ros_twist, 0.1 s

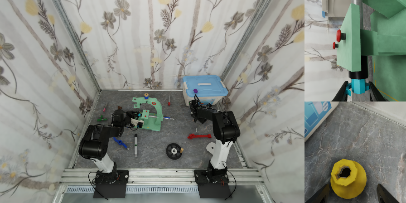R 419 -354 34, 35 -61 -71, -86 -52 2, 69. L 391 166 104, 68 -65 -35, -38 9 -92, 30. Camera -126 60 897, 63 0 -78, 0 -100 0

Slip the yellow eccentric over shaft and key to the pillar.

right_twist: {linear: {x: 0.009, y: -0.012, z: -0.014}, angular: {x: -0.02, y: -0.03, z: 0.00}}
right_gripper: {position: 0.069}
left_twist: {linear: {x: 0.000, y: 0.000, z: 0.000}, angular: {x: 0.00, y: 0.00, z: 0.00}}
left_gripper: {position: 0.017}
